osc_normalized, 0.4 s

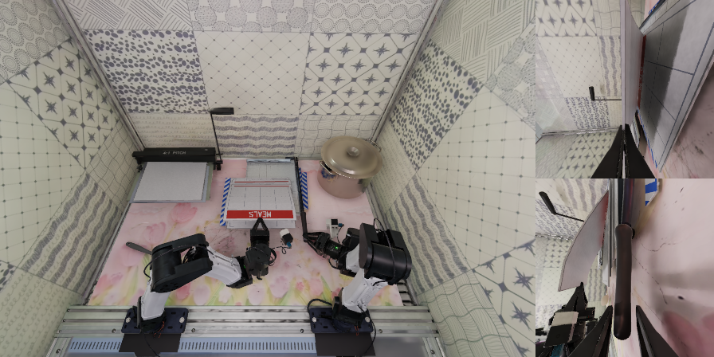R 274 -220 42, 55 79 -27, -1 -32 -95, 32. L 298 -34 128, 100 1 -6, -6 2 -100, 2. Camera -121 -52 888, 64 -1 -77, 0 -100 1

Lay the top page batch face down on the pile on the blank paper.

[0.000, 0.000, 0.000, 0.000, 0.000, 0.000, 0.33, 0.001, 0.003, 0.001, 0.000, 0.000, 0.000, 0.99]
